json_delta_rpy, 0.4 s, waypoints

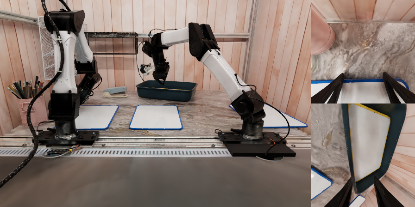R 479 -31 121, 53 -19 -82, 78 -26 57, 48. L 287 413 15, -1 59 -81, 100 2 0, 89. Camera -591 5 314, 96 1 -29, 1 -100 0

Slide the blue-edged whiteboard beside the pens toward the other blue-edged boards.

{"right": {"position": {"x": 0.0, "y": 0.0, "z": 0.1}, "rotation": {"roll": 0.1, "pitch": 0.0, "yaw": 0.0}}, "left": {"position": {"x": -0.8, "y": -56.7, "z": -14.0}, "rotation": {"roll": -4.9, "pitch": 1.4, "yaw": -2.0}}}
